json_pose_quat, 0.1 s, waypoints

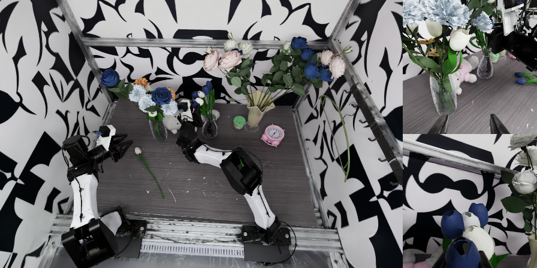R 474 19 284, 97 -21 14, -24 -94 24, 24. L 287 281 277, 72 -67 -18, -67 -74 2, 38. Camera -164 -40 997, 56 3 -83, 5 -100 0
{"right": {"position": [0.474, 0.019, 0.284], "rotation": [0.173, 0.655, 0.012, 0.735], "gripper": 0.024}, "left": {"position": [0.287, 0.281, 0.277], "rotation": [0.239, 0.718, -0.272, 0.595], "gripper": 0.038}}

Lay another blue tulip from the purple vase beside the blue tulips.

{"right": {"position": [0.467, 0.024, 0.335], "rotation": [0.170, 0.654, 0.016, 0.737], "gripper": 0.021}, "left": {"position": [0.286, 0.280, 0.278], "rotation": [0.237, 0.715, -0.275, 0.597]}}
